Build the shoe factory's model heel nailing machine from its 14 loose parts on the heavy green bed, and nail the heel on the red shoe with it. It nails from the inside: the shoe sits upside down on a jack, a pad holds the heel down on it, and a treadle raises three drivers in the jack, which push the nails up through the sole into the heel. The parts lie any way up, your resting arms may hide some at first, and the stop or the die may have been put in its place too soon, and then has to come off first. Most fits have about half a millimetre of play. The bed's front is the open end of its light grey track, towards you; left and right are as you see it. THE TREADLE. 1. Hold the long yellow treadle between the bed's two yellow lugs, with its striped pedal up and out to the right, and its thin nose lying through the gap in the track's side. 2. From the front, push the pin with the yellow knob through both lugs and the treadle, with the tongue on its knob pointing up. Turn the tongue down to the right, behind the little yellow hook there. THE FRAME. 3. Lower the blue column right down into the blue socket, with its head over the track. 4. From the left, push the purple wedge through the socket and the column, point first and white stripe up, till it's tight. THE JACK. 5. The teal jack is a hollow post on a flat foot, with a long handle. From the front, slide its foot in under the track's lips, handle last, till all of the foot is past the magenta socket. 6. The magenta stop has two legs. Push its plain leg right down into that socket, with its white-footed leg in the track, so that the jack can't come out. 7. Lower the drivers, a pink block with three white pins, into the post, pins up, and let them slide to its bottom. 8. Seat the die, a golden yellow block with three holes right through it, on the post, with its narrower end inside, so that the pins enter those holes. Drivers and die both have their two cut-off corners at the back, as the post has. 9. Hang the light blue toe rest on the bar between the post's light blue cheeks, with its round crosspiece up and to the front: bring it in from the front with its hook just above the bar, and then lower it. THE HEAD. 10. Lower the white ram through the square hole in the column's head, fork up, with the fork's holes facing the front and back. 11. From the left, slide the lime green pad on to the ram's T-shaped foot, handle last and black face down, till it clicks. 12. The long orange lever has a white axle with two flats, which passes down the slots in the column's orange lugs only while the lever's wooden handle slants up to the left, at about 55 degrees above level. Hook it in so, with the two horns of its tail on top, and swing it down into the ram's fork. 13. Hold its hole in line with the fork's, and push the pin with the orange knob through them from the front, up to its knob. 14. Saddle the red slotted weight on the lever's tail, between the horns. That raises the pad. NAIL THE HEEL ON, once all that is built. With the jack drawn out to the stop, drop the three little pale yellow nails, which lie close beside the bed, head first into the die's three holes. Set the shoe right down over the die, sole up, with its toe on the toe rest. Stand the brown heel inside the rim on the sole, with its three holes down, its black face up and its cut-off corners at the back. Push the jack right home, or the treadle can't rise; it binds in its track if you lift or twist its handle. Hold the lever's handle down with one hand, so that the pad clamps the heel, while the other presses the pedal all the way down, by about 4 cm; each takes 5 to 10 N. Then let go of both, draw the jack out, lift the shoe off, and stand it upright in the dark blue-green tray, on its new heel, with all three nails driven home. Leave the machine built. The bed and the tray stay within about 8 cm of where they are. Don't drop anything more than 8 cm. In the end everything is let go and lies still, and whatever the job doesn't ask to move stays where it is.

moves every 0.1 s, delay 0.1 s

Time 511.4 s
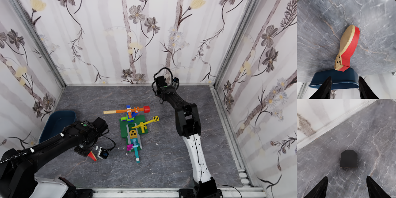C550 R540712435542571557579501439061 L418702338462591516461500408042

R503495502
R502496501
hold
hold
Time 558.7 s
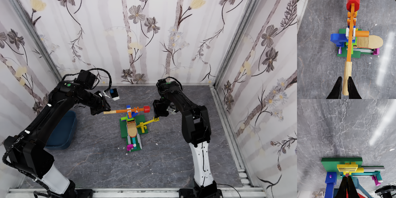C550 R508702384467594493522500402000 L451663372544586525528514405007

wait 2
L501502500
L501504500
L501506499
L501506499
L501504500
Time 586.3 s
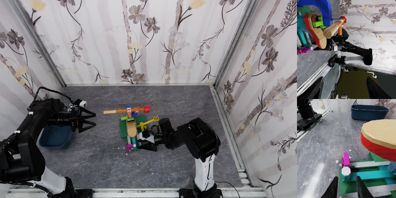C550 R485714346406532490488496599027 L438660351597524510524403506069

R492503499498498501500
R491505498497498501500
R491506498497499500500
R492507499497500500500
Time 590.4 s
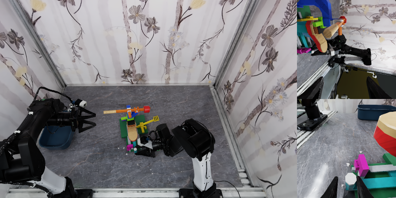C550 R483717338406530487486499599028 L438660351597524510524403506069

R502496488
R501496488
R501496489
R501496488
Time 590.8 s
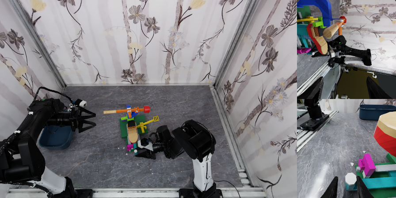C550 R483717336406530487486499599028 L438660351597524510524403506069

R502496488
R502496488
R502496488
R502496488
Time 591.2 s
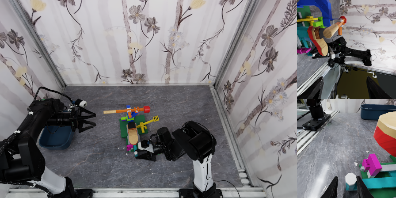C550 R484717333406530487486499599028 L438660351597524510524403506069

R502496488
R502496488
R502496488
R502496489
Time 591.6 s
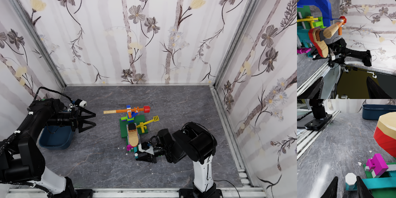C550 R484717331406530487485499599028 L438660351597524510524403506069

R502497489
R502497489
R502497489
R502497489
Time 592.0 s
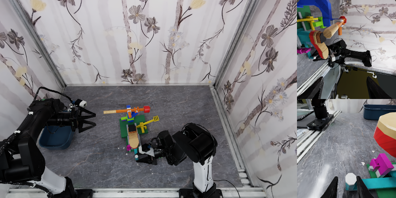C550 R485717329406530487485498599028 L438660351597524510524403506069

R502496489
R501496491
R501496493
R500496495
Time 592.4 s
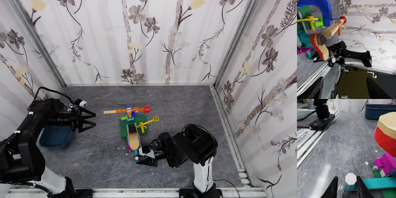C550 R485717327406531487486499599028 L438660351597524510524403506069

R500496496
R500496496
R501496496
R501497496
R500497498
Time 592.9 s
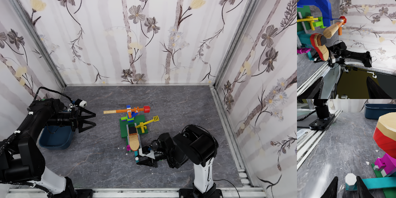C550 R485717326406531487486499599028 L438660351597524510524403506069

R499498500
R499498501
R499498501
hold
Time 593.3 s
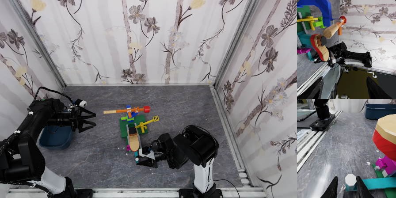C550 R485717325406531487486499599028 L438660351597524510524403506069

hold
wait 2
R510497504
R519495507
R531490508498500498500
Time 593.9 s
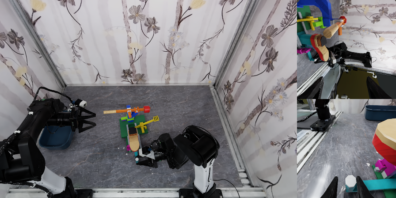C550 R486715326405530488486498599028 L438660351597524510524403506069

R539490506495500496500
R532495498494499495500
R522499493487500490500
R514501490481502486500
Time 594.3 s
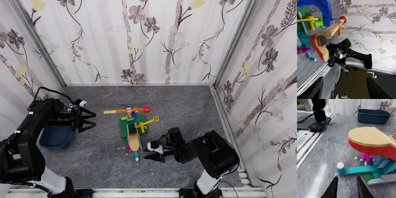C550 R496709331405531493491496600028 L438660351597524510524403506069

R510498493478506482500
R508500496477509479500
R507505496475511476509
R506508494474513475509
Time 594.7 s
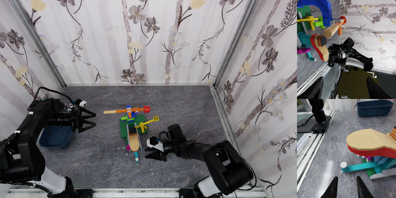C550 R497705330409540491495509599029 L438660351597524510524403506069

R506507494475514474510
R506504496477516474505
R507501498479517473507
R508499498481518473505
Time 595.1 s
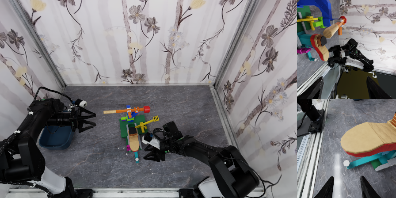C550 R496703328418556491509528596042 L438660351597524510524403506069

R509498497483519473508
R510497497484520473505
R512495498486522473507
R513492500488523474505
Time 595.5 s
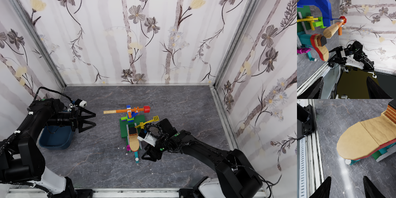C550 R495699327430571494529536589051 L438660351597524510524403506069

R514489501491525474508
R514487501493525475505
R514485502496526476508
R515483504498527477506
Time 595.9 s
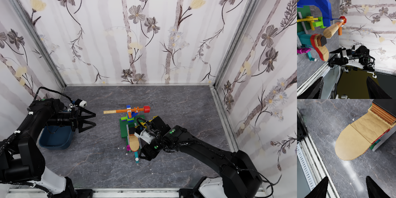C550 R495693327445584501552534578060 L438660351597524510524403506069

R515482506501529478500
R514481508503529479500
R512482511505530480500
R510482513506531482500
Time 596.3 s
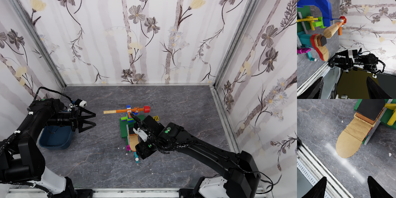C550 R494685327459590513573523565064 L438660351597524510524403506069

R506482515509531484500
R504481517512531487500
R497484521514530489500
R492487524516530491500
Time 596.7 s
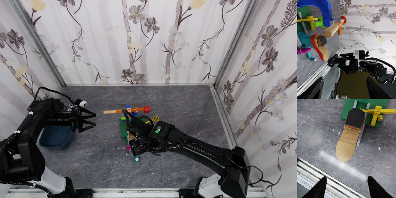C550 R490678328473592528588511546064 L438660351597524510524403506069

R489499527515526493500
R490508526513521495500
R493512525511516496500
R492508523510512497500
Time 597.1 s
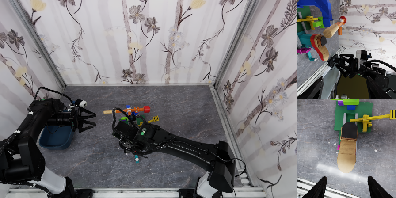C550 R485679332485590541596504528064 L438660351597524510524403506069

R494507520509508498500
R497506517507505498500
R499506516506504498500
R502509514505503496500
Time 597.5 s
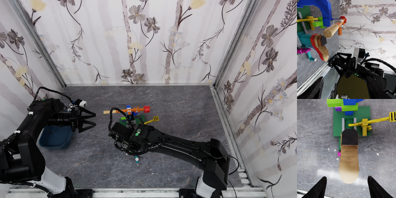C550 R481681335486588546597504522064 L438660351597524510524403506069

R504513513505503495500
R505515513504503494500
R506515513504503494500
R506512513504503495500
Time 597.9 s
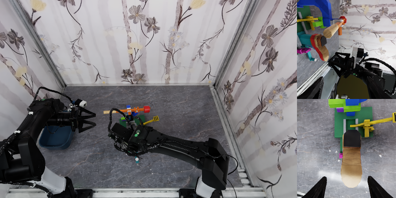C550 R480683336485587547597505522064 L438660351597524510524403506069

R507509512504502494500
R508507511504502494500
R508505510504502494500
R508506510504502494500
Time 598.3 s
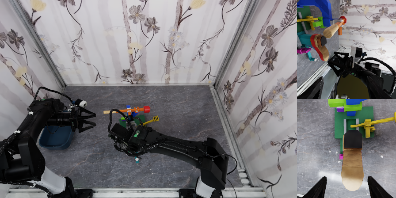C550 R480685337485587547597505522064 L438660351597524510524403506069

R508506510504502494500
R508505509503502494500
R506503506502501496500
R504501503
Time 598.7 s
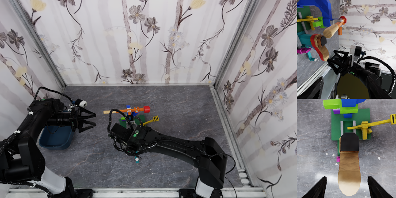C550 R481686339489586549598501520064 L438660351597524510524403506069

R502500500
hold
hold
hold
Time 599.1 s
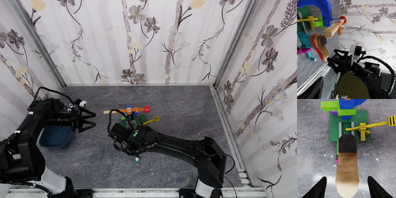C550 R482686340490586550598500520064 L438660351597524510524403506069

hold
R500508502
R500516505500501500500
R498521508
R495521510
R492517510
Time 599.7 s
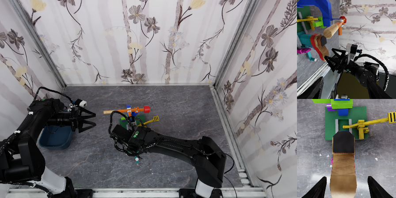C550 R483691340493587549598497519064 L438660351597524510524403506069

R491511509501500503500
R491508508501500504500
R492507506501500504500
R493508505
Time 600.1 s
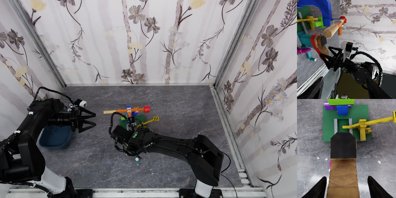C550 R483695342493586550598498519064 L438660351597524510524403506069

R493508505
R493507504
R494505504
R494504503
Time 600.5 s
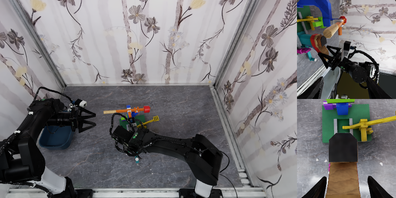C550 R482698343492586550598498519064 L438660351597524510524403506069

R494503503
R495503502
R495503501
R495503501
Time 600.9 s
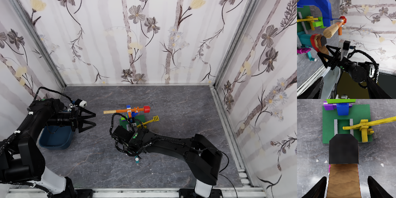C550 R482698344492586551598498519064 L438660351597524510524403506069

R495503502
R495503501
R496503501
R497502500
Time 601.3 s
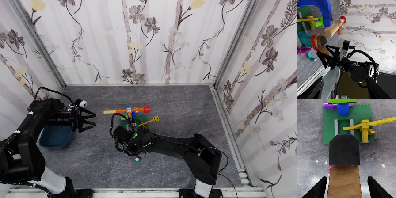C550 R482699344492586551598499518064 L438660351597524510524403506069

R497501500
R497501500
R498501500
R498501499
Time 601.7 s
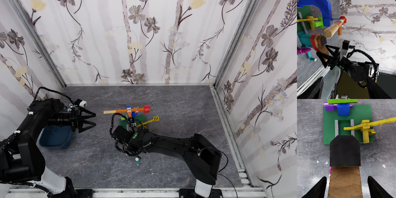C550 R481699344491586551598499518064 L438660351597524510524403506069

hold
hold
hold
hold
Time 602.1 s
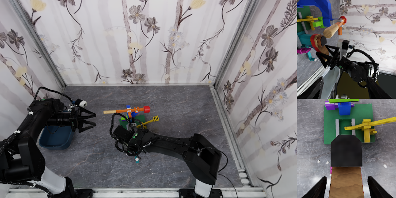C550 R481699344490586550598500519064 L438660351597524510524403506069

R500500500500500499460
R500500500500500499460
R500499500500500500460
R500499500500500500460
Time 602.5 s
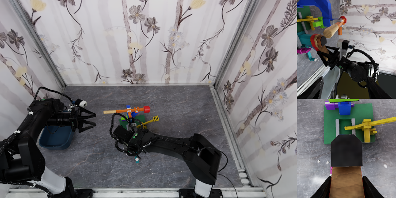C550 R481699344490586550598500519047 L438660351597524510524403506069

R500499500500500500460
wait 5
R500498500
R500497500
R500496500
R500494500
R500493500
R500491500
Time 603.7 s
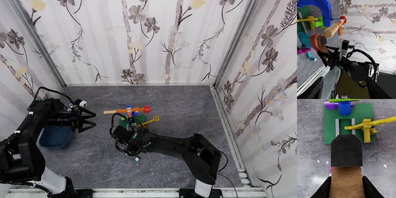C550 R481699344491586550598500519047 L438660351597524510524403506069

R499490501
R499489501
R499488501
R499488501
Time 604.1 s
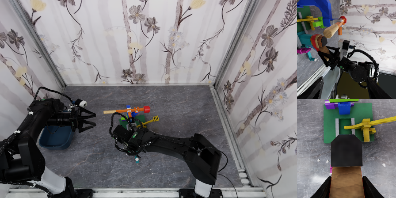C550 R481698344491587549598499519047 L438660351597524510524403506069

R499487501
R500485501
R500484501
R500481501
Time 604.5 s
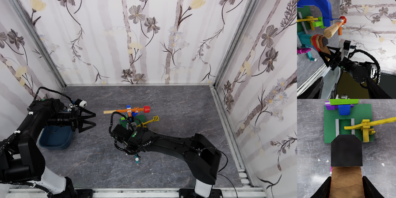C550 R481697344491587549598499519047 L438660351597524510524403506069

R500479500
R500475498
R501472496
R502468494502501502490
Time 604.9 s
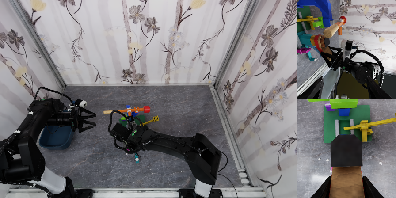C550 R482695343493587548598498519047 L438660351597524510524403506069

R502464492502501503490
R501468493503501504490
R502473495503501504490
R502480498503501504490
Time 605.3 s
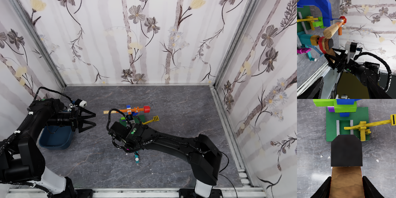C550 R482690342493588548598497520047 L438660351597524510524403506069

R501483500503501504490
R499482500504502504490
R499482500504501504490
R499484501504501504490
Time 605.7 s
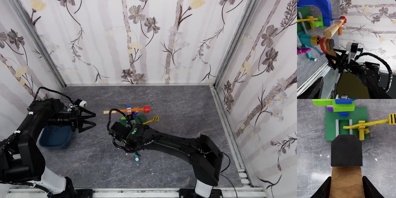C550 R482689341493588547598497520047 L438660351597524510524403506069

R500488503503501503490
R500494503502502501490
R500498503
R500501502
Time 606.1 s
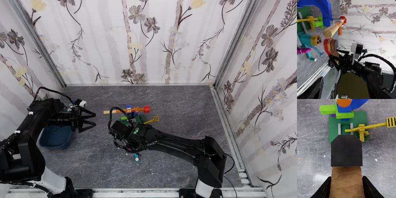C550 R482685341490586550598500519047 L438660351597524510524403506069

R501504501
R500504500
R500504500
R500504500
R500504500
R500504500
R500504500
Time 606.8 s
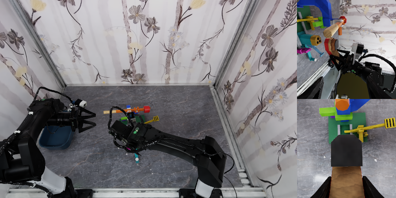C550 R482684341491586550598500518047 L438660351597524510524403506069

R500503500
hold
hold
hold
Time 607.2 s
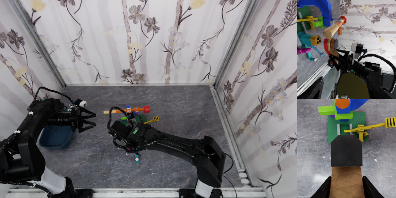C550 R482685341491586550598499518047 L438660351597524510524403506069

R510497494501501506490
R520494488502503512490
R522492485503505519490
R514486487504506526490
R499486492504507531490
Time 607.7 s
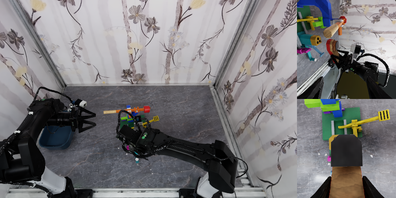C550 R490686338488585552599505515047 L438660351597524510524403506069

R491492494503506533490
R484494497502506533490
R480491498502505535490
R476486500502505536490
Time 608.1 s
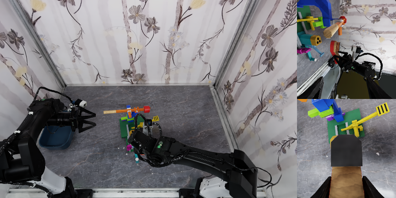C550 R492687335473578557596528508047 L438660351597524510524403506069

R474482500502504537490
R472478500502503537490
R471476500502502538490
R471473500501501538490
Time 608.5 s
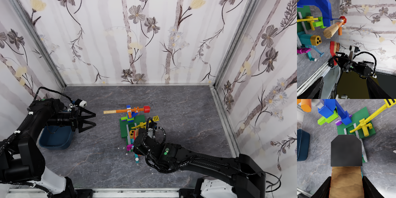C550 R488687335458568560585552501047 L438660351597524510524403506069

R471470500501501539490
R470465500502500539490
R470462500502499540490
R471458500502498540490
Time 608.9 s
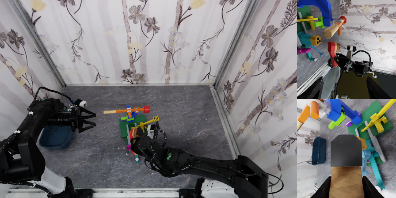C550 R483685336444555562568573497047 L438660351597524510524403506069

R471455499502497540490
R471453498502496540490
R472454498502495539490
R472455497502494538490
